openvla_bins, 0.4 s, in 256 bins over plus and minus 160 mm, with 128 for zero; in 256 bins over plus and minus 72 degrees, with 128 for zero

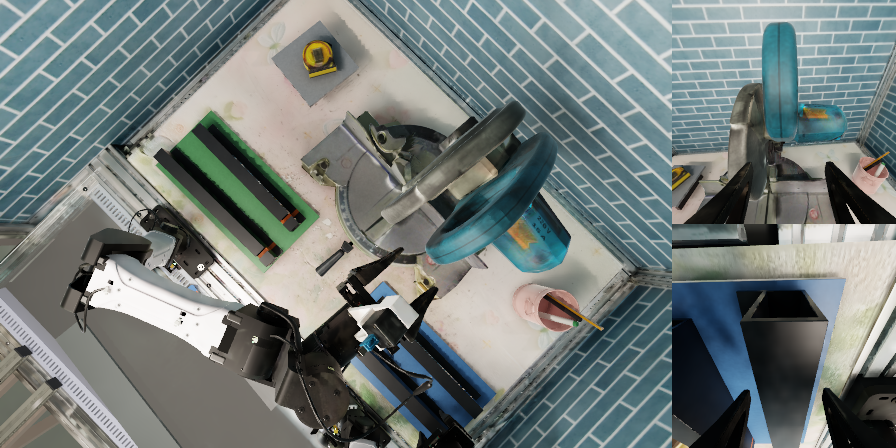R 226 469 831, -9 -6 99, -71 71 -2, 63. L 100 66 468, 76 -64 10, 65 76 -2, 64. Camera 909, 0 -5 -100

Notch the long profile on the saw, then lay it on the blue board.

128 125 86 128 129 128 175 128 128 128 128 128 128 178
